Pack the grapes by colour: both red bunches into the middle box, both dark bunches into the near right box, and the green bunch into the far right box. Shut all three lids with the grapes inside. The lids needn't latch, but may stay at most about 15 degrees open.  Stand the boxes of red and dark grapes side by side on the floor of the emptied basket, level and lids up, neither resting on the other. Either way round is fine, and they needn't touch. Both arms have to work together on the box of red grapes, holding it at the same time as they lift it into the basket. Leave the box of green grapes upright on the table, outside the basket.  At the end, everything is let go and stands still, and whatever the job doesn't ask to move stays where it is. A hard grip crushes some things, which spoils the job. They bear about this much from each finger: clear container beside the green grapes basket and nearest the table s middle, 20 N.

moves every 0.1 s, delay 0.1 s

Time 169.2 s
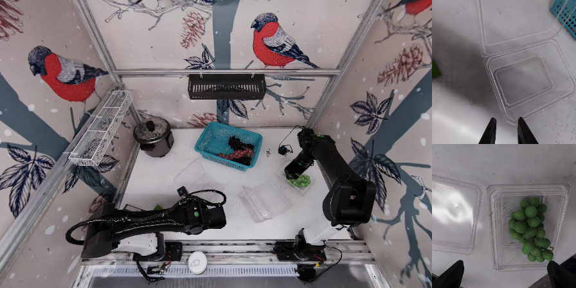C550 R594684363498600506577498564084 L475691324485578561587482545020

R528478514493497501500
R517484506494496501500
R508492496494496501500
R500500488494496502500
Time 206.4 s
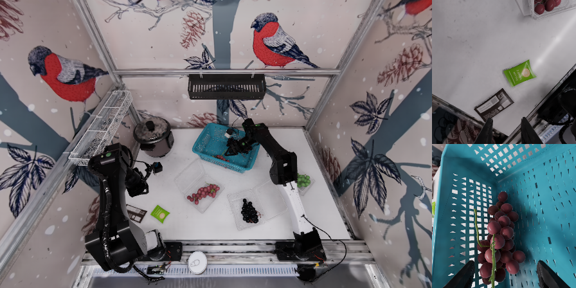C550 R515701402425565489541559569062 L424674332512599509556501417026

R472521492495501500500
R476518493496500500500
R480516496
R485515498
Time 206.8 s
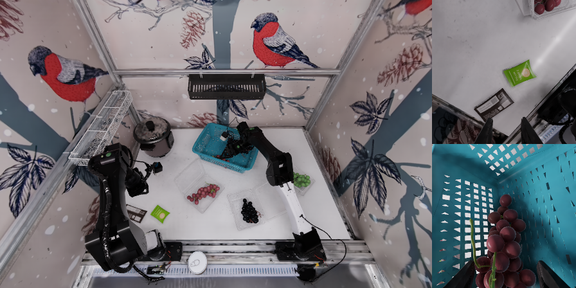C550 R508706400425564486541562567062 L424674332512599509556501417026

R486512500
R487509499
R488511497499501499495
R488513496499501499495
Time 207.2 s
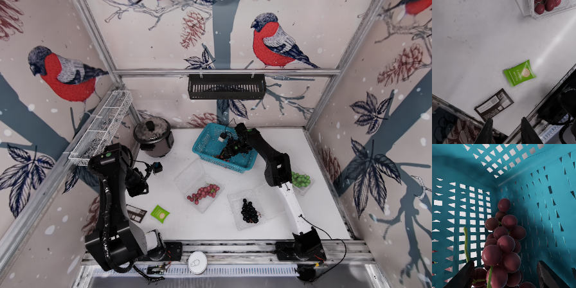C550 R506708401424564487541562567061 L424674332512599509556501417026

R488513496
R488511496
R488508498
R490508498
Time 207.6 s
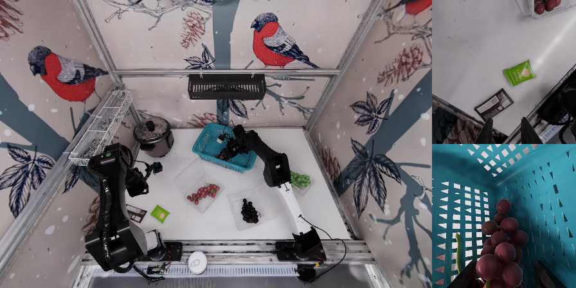C550 R503710400424563487541563566058 L424674332512599509556501417026

R493507498
R495507498
R496507497499500498494
R496507497499500498494
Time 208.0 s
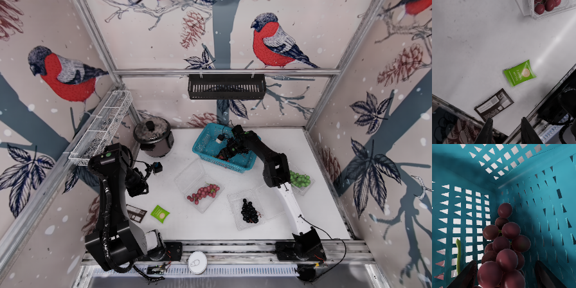C550 R502710400423563487541563567057 L424674332512599509556501417026

R496507497498500498488
R497506497499501498488
R498504498499501498488
R500503499500501498488
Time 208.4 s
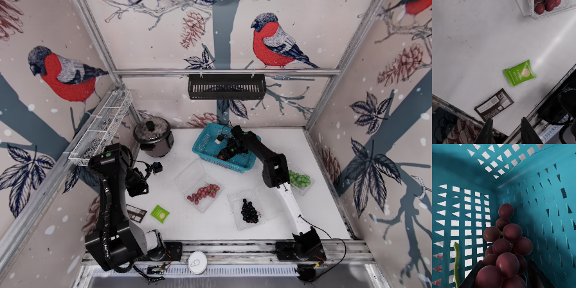C550 R501712400424563486541564566041 L424674332512599509556501417026

R502502500501500498488
R502502501501500498488
R502502501501500498488
R502502501501500498488
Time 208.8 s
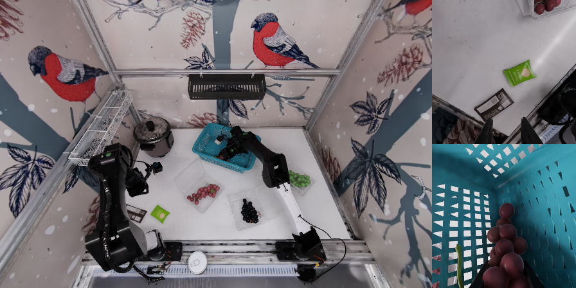C550 R501712399424563486541564565028 L424674332512599509556501417026

R501501500501500499488
R501500500501500500488
R501500500501500500494
R501499500501500500494
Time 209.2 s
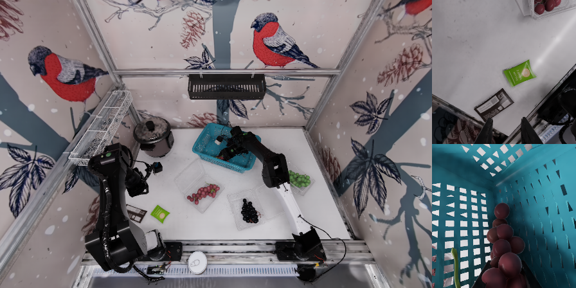C550 R501713399424564487542563565025 L424674332512599509556501417026

R501498500500500500494
R501498500500500500504
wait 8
R502494504502500500500
R504490509503500500500
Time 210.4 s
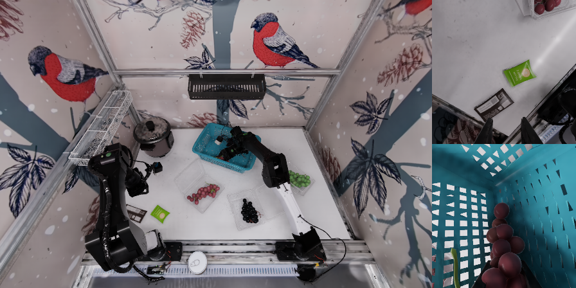C550 R501713399424564487542563565025 L424674332512599509556501417026

R506483513505500499500
R505479516506500500500
R508476512506501499500
R512476508505503497500
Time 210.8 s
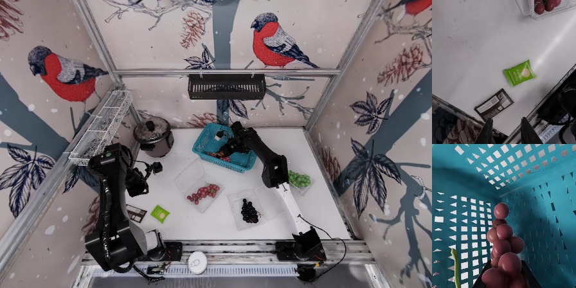C550 R502705403426567493543555571025 L424674332512599509556501417026

R514472505505504496500
R512455507510505497500
R506450509511503500500
R502454509510502504500
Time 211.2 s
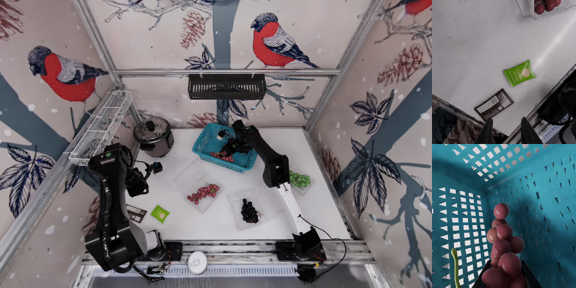C550 R507704403433574496551549570025 L424674332512599509556501417026

R498467509507501506500
R498480505503501505500
R497482506503501505500
R496482505503500506500
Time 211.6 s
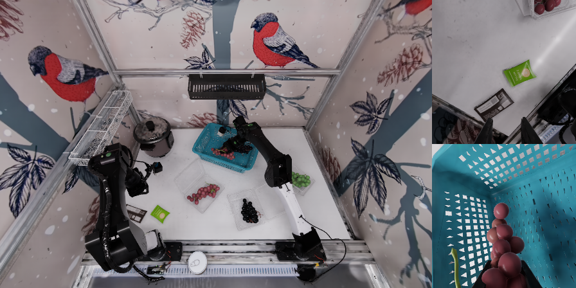C550 R507698404434575500552545572025 L424674332512599509556501417026

R496482505503500506500
R496484504502500505500
R496484503502500505500
R495489501501500504500
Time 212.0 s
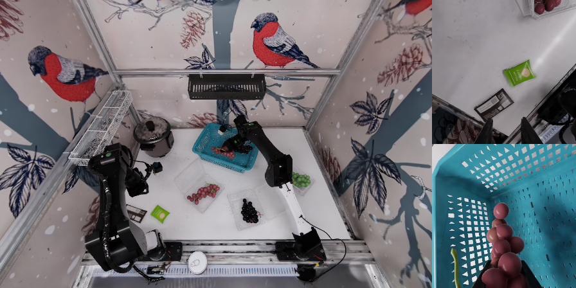C550 R507695406432573502551545574025 L424674332512599509556501417026

R498501498
R499504498
R500503498
R500503499
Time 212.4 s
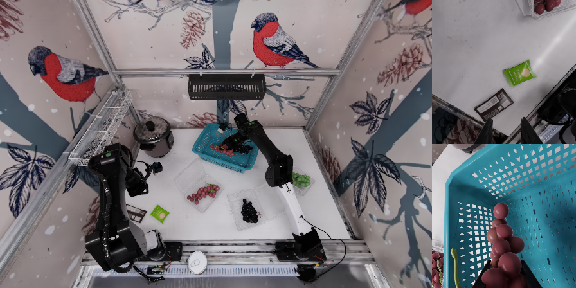C550 R506693406430571503550546574025 L424674332512599509556501417026

R500503499
hold
hold
R498481494501503499500
R497461489501507498500
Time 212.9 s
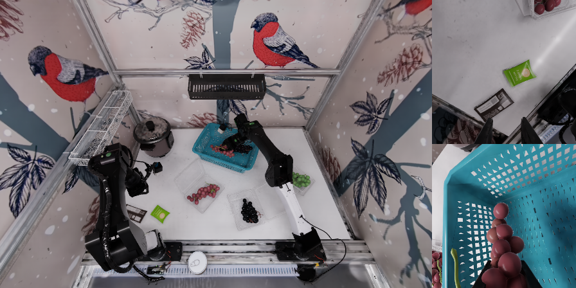C550 R507694406430572502550547573025 L424674332512599509556501417026

R495451481501514495500
R490447476502519492500
R486462465498527487500
R483477462496534483500
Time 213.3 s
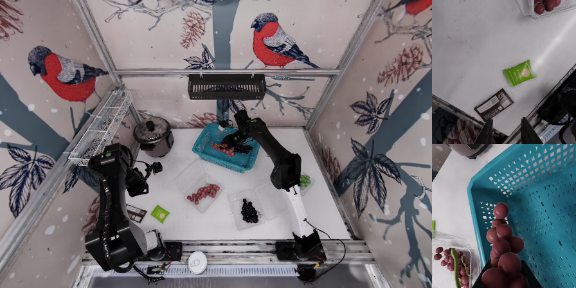C550 R506680398434575508560546565025 L424674332512599509556501417026

R486495460494541481500
R489504461495546481500
R494508462499550483500
R496507464504553484500
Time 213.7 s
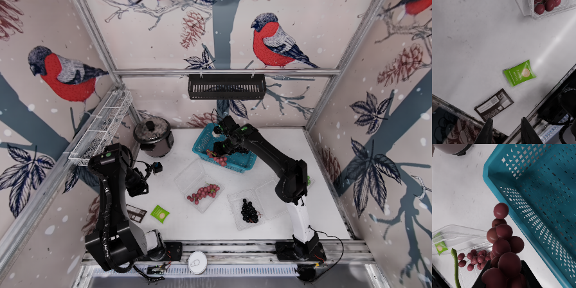C550 R497675378453586519584537540025 L424674332512599509556501417026

R497507465509554487500
R497508465513555488500
R500515463516555490500
R502519462519555491500
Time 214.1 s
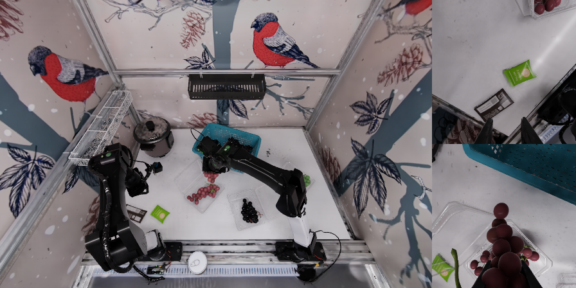C550 R489677360476590537597525501025 L424674332512599509556501417026

R504529462522555491500
R505539462524554490500
R510532481520541490500
R517518498516527491500
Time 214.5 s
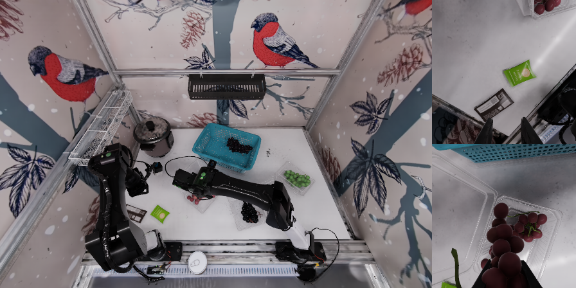C550 R482684342501584553589523462025 L424674332512599509556501417026

R523502512513517492500
R520494519512511493500
R515498515510506492500
R513502511509503491500
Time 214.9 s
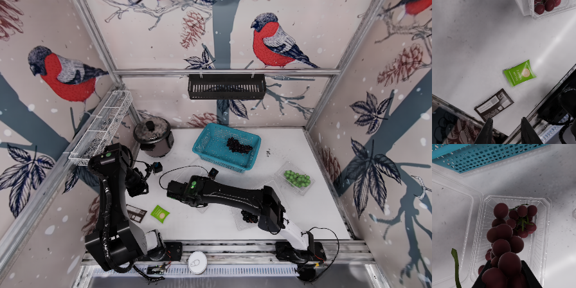C550 R484686340510581557582526449025 L424674332512599509556501417026

R510504509507501491500
R507504508506500493500
R504503505504500495500
R502500503503500498500
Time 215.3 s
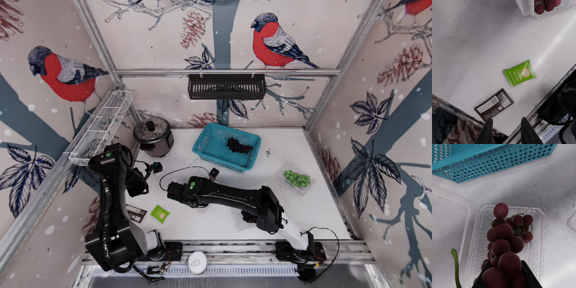C550 R486686342516577561582524448025 L424674332512599509556501417026

R501500502
R500500500
hold
hold
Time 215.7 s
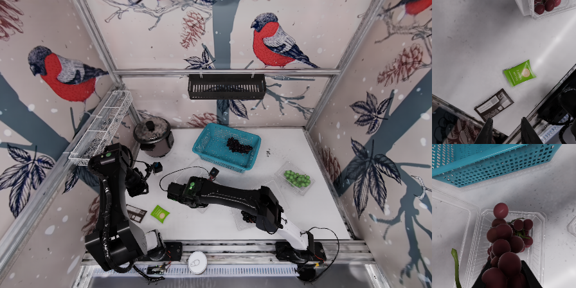C550 R487686343518576563582524449025 L424674332512599509556501417026

hold
hold
hold
hold
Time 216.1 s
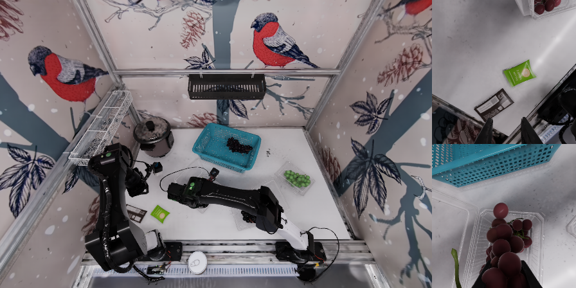C550 R487687343518576563583523449025 L424674332512599509556501417026

hold
hold
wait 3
R502514502500501497500
R503528504502503493500
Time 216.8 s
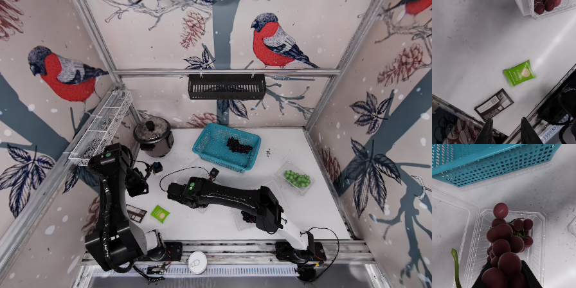C550 R487687343518576563582524449025 L424674332512599509556501417026

R503527504502503494500
R502532504502503494500
R502531504503503495500
R501521505503502497500
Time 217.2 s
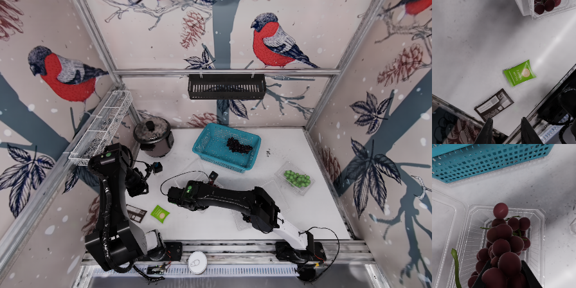C550 R487695343523575562582519447025 L424674332512599509556501417026

R500522504503501497500
R500521503502501498500
R500518503
R500521502500501497500
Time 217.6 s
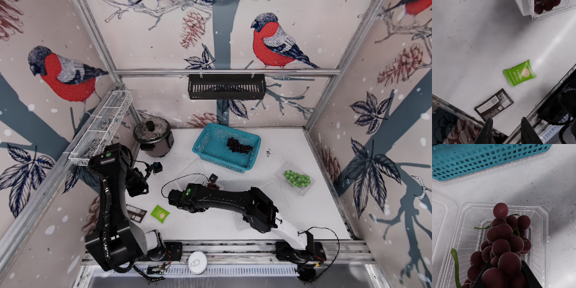C550 R488700343525573563582519446025 L424674332512599509556501417026

R500522502499501496500
R501520501499500496500
R500518502499500496500
R499516501498501497500
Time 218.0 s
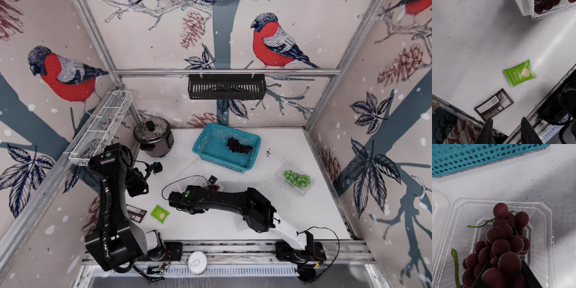C550 R488704344527573563583517446025 L424674332512599509556501417026

R499518501498501497500
R500517501497501497500
R501515499497501498500
R500513499497500498500
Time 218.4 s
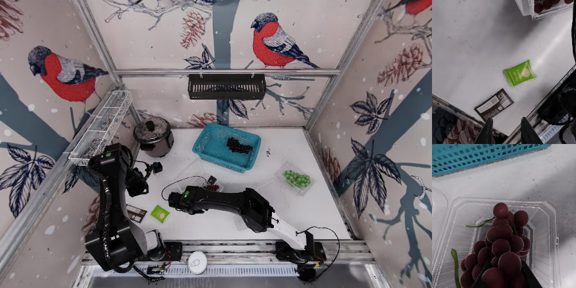C550 R487705344528572564583516446025 L424674332512599509556501417026

R498513501497500498519
R496513503497501498519
R495513503497501498513
R498510502497501498500
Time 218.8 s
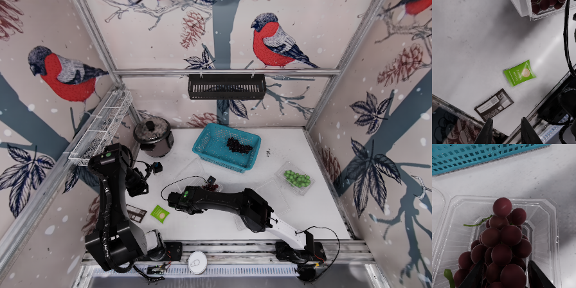C550 R486706345528572564583516446043 L424674332512599509556501417026

R502509500497500498500
R503509499497500498500
R503509499497500498500
R503508499497500498500
R503508499497500498500
R503508499497500498500
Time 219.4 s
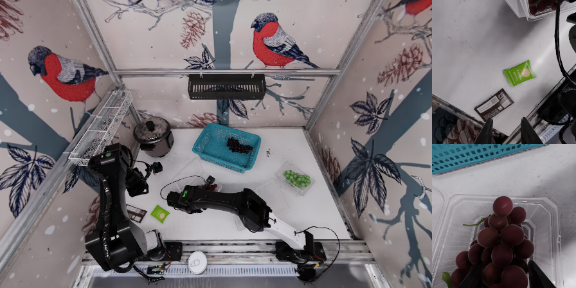C550 R486707345528572564582516446043 L424674332512599509556501417026

R503507499498500498500
R502506499
R502506499
R502505499
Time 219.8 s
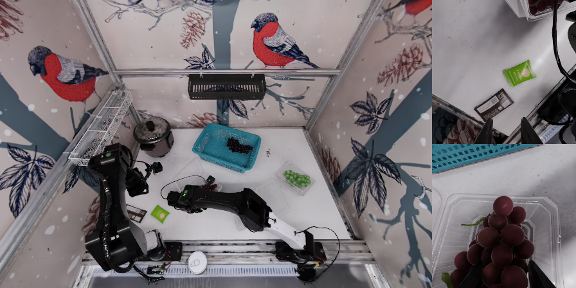C550 R486707345528573563583515446043 L424674332512599509556501417026

R502505499
R502505499
R502505499
R502505499
R502505499
R502504499
R502504499
R502504499
R502504499
R502504499
R502504499
R502504499
R499498498499500499512
R496491497499500499512
R494479492497499501516
R493467486496497505510
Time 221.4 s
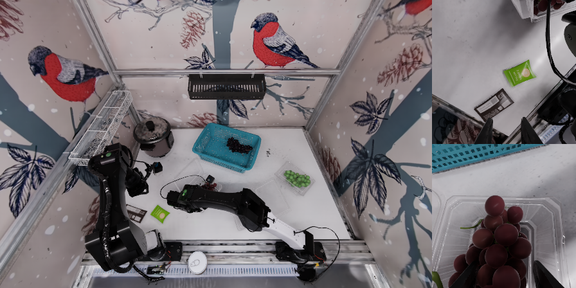C550 R485707346529572563583514446056 L424674332512599509556501417026

R494449477494494509510
R493430473494491513505
R495421475495489514505
R496418483497487514500
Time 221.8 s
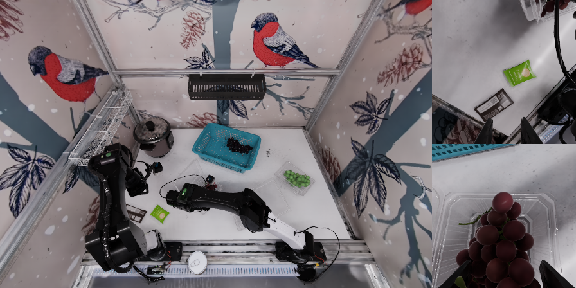C550 R486703342527578557584510447068 L424674332512599509556501417026

R507427504497483509500
R517439522496478504500
R528451544496470501500 L514500499502514499500
R533456561496464502500 L529500498504529498500
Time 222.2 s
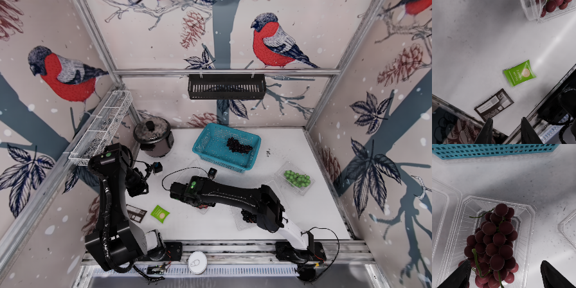C550 R491691341518584552592505460070 L424674332512599509555501417026

R533458569498457503506 L541500497507541497500
R527458572499451505506 L545499495509545497500
R522459572502446505506 L544499495510546496500
R521459572504444505500 L544499497511546496500
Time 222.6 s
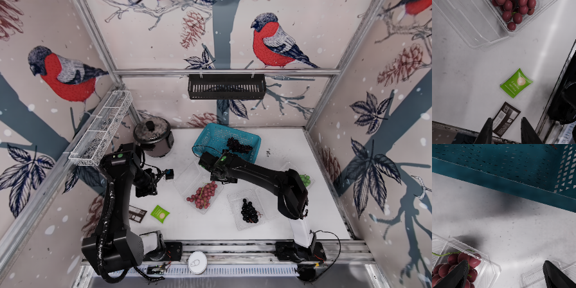C550 R511690363509591541599494491075 L436674331517598508519505402026

R521459571508442504500 L543499498511546496500
R522457571511440504500 L543499499512545496500
R523458573513440504505 L538508499512540496500
R524460575515440504505 L534516500511535496500
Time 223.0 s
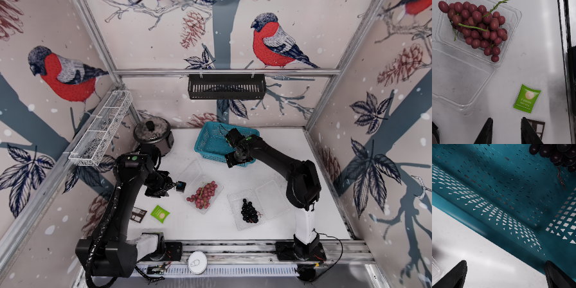C550 R527689384491594533593496538078 L449674330524597507472514405026

R523469572516440503505 L533540500511534496500
R524477564516440501500 L535559503513534495500
R509477539514454502500 L526546506511524495500
R495473515512469502500 L516520513511514495500
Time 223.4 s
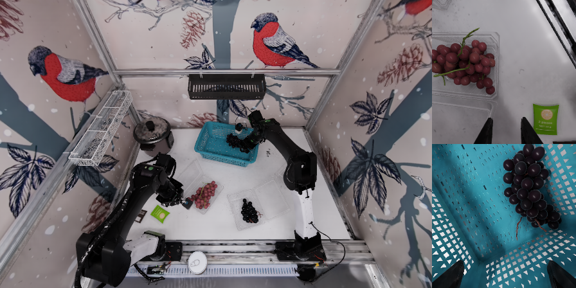C550 R542689409474592530565494576084 L459689326528596501441518421026

R484468497509481503500 L510497519511506495500
R478462498510487505500 L507495513507503496500
R482461503511492505500 L505496507504502497500
R486463505511495505500 L504496505503501498500
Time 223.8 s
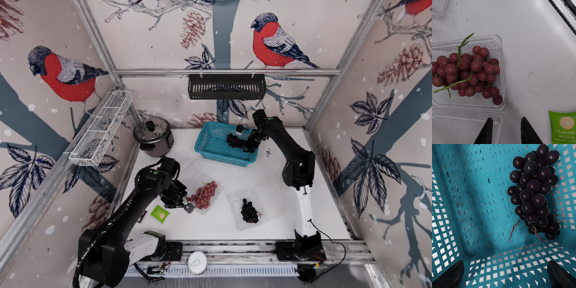C550 R543691410469592524550494587084 L462692329531595506436525428026

R489467505510497504500 L503497503
R492470505509499503500 L501497502
R495472505508500503500 L500498501
R498478505506501502500 L500498501
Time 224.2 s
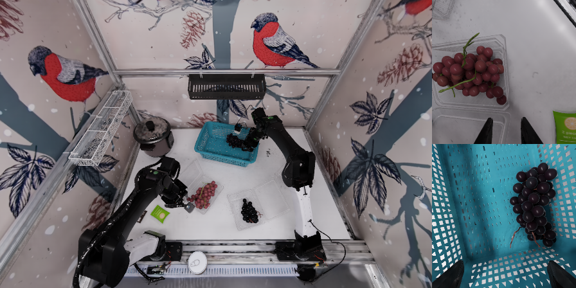C550 R540685410466590528546490588084 L462692330532594507435527429026

R500489504503501501500 L501498500
hold
R501507500
R501508499
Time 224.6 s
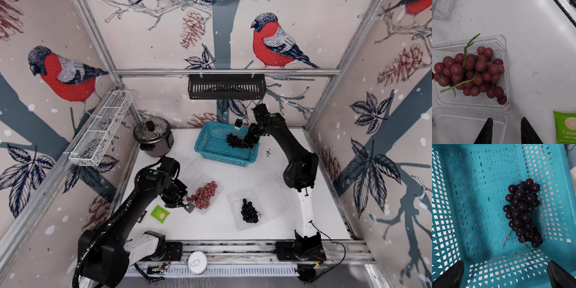C550 R539680411464588532546487588084 L462692330532594508435528429026

R502508499
R501508499
R501508499
R501508499
R501508499
R501508499
R501508499
R499519509501500500500
R496530519504500501500
R494533525506500502500
R492533532509499503496
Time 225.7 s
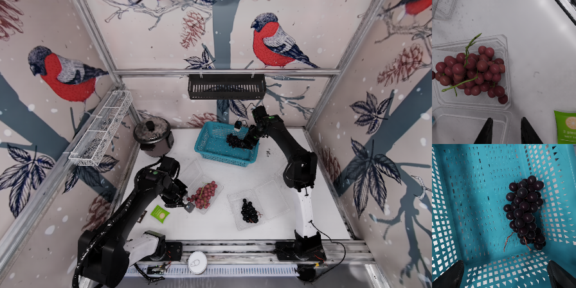C550 R539686412464588532546487588084 L462691330532594508436528429026

R491530537511499503500
R491524536512499504500
R490524533511498503500
R489525530509498503500
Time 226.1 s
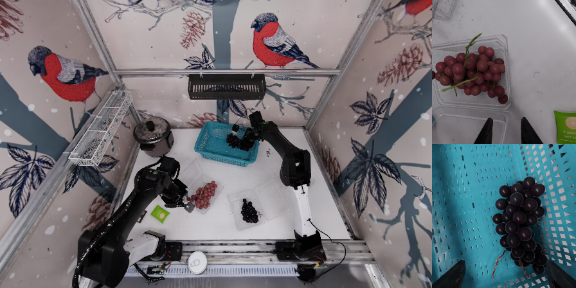C550 R537697420463585537547483587081 L462691330532594508436528429026

R488523527507498502500
R488521524506499502500
R490508518506498502500
R489502516506498502500
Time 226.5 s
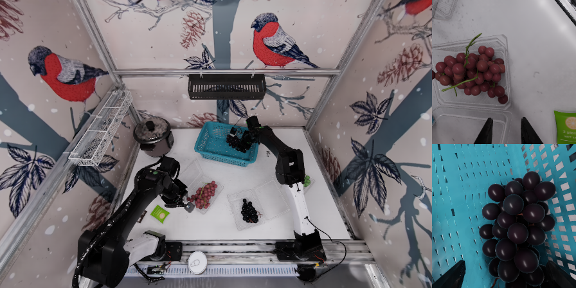C550 R535708425463585538547482587081 L462691330532594508436528429026

R488500516506499502500
R487502516506499502500
R490504510504499501500
R492505509503499501500
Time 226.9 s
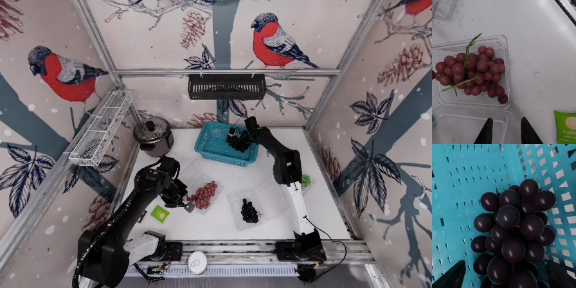C550 R533710428462583540546480586081 L462691330532594508436528429026

R493502510503499501500
R493501511504500501500
R493503510503500501500
R493504508
